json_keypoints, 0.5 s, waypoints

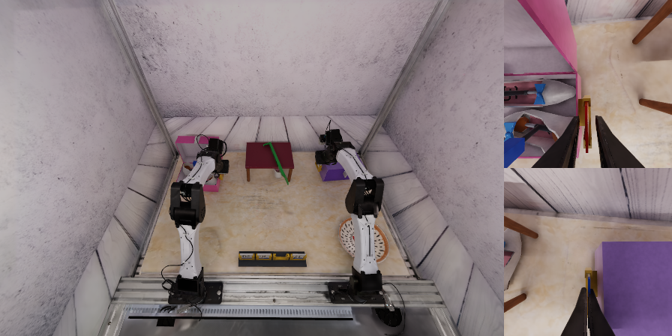R 599 -278 105, 53 5 -85, 8 -100 -1, 2. L 543 249 103, 49 -3 -87, -6 -100 0, 21. Camera -139 71 902, 65 2 -76, 0 -100 -2
{"right": {"points": [536.4, -284.5, 207.3, 598.4, -267.1, 105.5, 600.3, -289.4, 105.3]}, "left": {"points": [483.9, 252.9, 207.1, 541.5, 229.2, 102.6, 544.0, 269.7, 102.6]}}

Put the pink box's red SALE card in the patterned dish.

{"right": {"points": [535.8, -284.5, 199.1, 598.5, -268.3, 97.6, 600.2, -288.3, 97.5]}, "left": {"points": [484.4, 253.6, 209.8, 543.0, 230.2, 105.8, 545.4, 269.9, 105.9]}}
